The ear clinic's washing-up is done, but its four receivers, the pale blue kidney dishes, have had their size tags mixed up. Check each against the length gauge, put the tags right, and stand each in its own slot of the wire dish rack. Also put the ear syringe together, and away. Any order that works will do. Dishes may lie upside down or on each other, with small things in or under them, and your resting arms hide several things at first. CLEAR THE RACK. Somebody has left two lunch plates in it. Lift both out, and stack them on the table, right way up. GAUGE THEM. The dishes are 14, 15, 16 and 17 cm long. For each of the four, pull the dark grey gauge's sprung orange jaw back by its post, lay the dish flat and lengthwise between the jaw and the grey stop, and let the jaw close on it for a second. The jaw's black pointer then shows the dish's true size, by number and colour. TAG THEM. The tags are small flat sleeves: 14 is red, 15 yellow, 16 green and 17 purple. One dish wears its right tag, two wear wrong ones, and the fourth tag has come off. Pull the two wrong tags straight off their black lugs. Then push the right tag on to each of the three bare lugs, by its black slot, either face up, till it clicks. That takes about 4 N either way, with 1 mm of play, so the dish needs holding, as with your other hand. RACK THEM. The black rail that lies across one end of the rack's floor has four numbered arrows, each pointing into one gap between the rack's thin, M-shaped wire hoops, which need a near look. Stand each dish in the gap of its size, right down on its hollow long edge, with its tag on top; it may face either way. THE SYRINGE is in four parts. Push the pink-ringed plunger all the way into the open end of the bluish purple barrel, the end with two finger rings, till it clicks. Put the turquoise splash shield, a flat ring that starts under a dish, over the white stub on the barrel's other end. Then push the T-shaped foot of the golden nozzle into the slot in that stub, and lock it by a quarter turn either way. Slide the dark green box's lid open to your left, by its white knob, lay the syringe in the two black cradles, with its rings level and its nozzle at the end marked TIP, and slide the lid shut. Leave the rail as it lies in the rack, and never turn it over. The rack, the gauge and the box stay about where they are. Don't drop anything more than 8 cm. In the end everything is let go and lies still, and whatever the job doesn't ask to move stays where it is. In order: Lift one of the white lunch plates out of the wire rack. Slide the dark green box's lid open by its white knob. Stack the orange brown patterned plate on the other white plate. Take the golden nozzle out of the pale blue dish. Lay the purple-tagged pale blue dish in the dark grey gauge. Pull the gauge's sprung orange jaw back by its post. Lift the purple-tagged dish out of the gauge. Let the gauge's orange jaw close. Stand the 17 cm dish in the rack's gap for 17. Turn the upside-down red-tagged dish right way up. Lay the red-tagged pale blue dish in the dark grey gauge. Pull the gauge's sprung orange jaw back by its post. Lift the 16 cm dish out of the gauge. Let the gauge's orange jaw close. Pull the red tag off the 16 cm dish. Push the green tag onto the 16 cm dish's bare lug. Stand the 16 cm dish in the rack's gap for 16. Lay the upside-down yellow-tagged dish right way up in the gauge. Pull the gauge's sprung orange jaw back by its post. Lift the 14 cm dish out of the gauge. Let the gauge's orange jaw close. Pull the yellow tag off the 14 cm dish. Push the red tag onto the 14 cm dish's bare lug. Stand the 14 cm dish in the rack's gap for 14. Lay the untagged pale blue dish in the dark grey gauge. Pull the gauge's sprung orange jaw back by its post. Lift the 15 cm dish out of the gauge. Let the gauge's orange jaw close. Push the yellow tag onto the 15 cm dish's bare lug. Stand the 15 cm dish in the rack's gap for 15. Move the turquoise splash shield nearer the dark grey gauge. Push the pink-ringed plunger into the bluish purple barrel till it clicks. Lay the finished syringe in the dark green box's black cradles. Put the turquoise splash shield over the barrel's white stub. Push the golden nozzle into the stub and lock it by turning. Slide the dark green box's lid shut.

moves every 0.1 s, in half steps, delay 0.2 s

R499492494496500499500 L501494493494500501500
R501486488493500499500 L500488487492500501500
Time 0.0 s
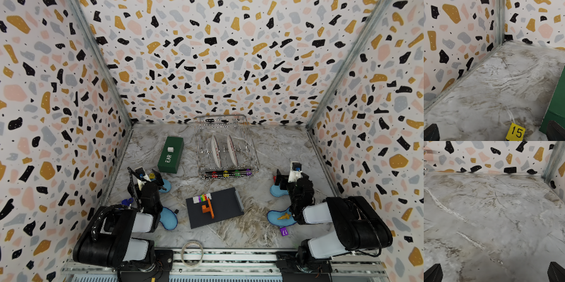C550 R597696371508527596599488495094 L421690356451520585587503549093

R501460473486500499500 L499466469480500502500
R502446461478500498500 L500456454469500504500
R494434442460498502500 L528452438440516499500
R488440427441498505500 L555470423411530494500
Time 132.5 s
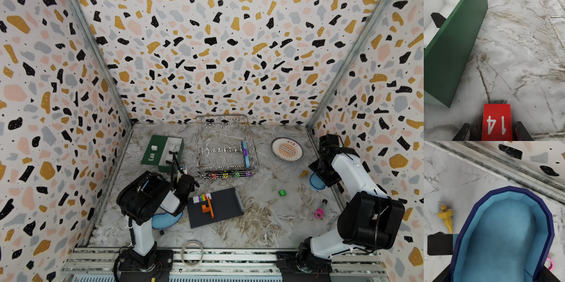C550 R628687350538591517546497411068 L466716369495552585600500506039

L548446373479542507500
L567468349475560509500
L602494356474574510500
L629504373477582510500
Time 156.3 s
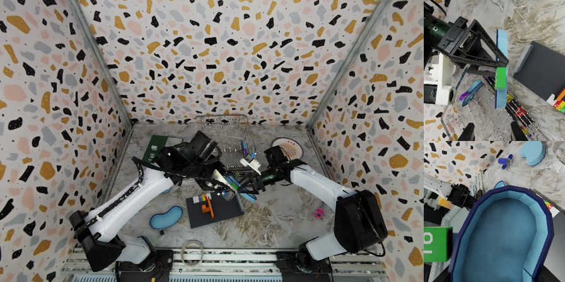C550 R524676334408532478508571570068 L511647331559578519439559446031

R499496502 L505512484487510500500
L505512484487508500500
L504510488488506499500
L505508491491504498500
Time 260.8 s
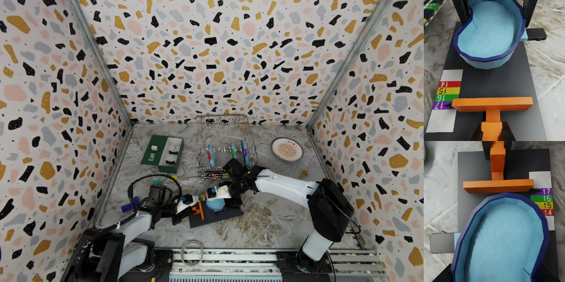C550 R508703331450585484472502596069 L482706323583553519522501402016

R489560501500500500490 L495500496
R489574501 L495500496
R499580492495500496490
R505576484493500492490
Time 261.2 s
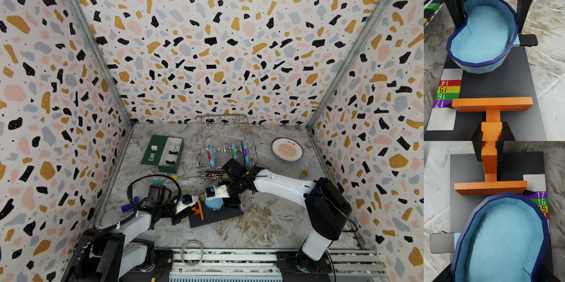C550 R506705333448585486473499596068 L482706323583553519522501402016

R506558482493500492490
R504542485495500494490
R504534485494500495490
R505534484494500495490
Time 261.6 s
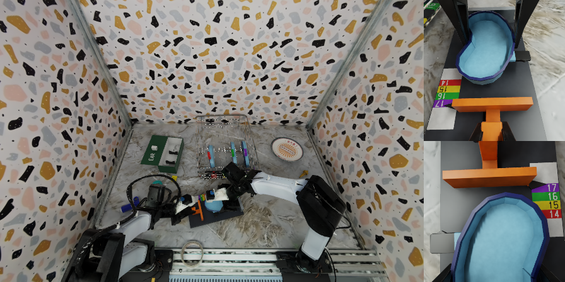C550 R507711333449585485473500596068 L482706323583553519522501402016

R506536482494498495490
R506536482493498492490
R505532484495498494519
R503518490495500496519
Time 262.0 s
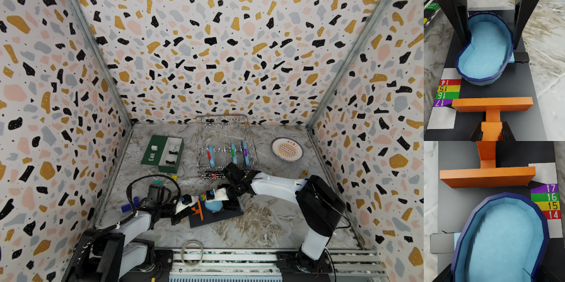C550 R507712333449585485473500596068 L482706323583553519522501402016

R502506497498500499514
hold
hold
hold
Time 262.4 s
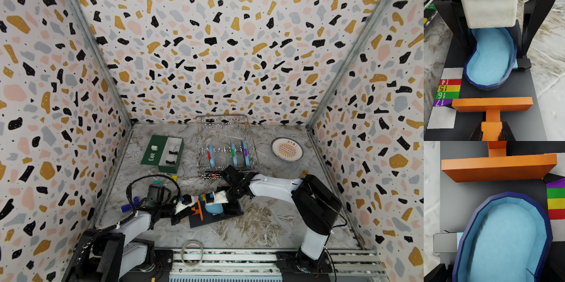C550 R507715331451586483472503596086 L481706323583553519522501402016

L517498508500498500490
L531494516500496500490
L538496517500498500490
L539498512
L527498508498498499515
L516498505498498499515
L508498503498498499512
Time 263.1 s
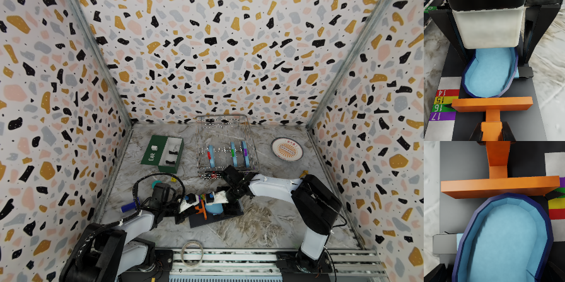C550 R507715331451586483472503596086 L486706324583553519521501402016

L506494505
L506494505
L506494505
L506494505
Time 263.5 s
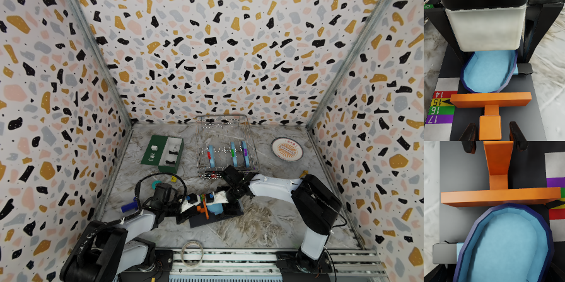C550 R507715331451586483472503596086 L487707324582554518522500402029

L506494505
L503496502
hold
hold
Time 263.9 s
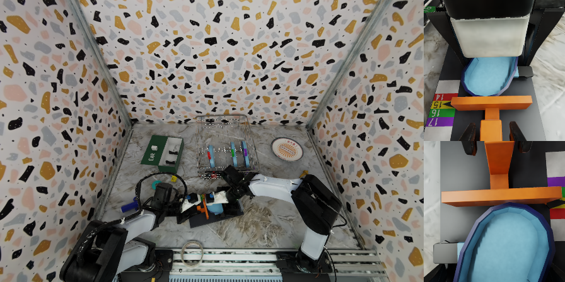C550 R507715331451586483472503596086 L487706324583553519522500402029

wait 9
R503500502503498500500
R509500505506496499500
R514498505506496499500
R516498505506496499500
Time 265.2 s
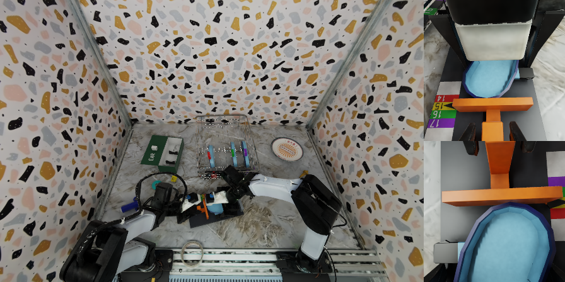C550 R507716331451586483472503596086 L487706324583553519522500403029

R516498505
R515498504
R513498503
R512498501
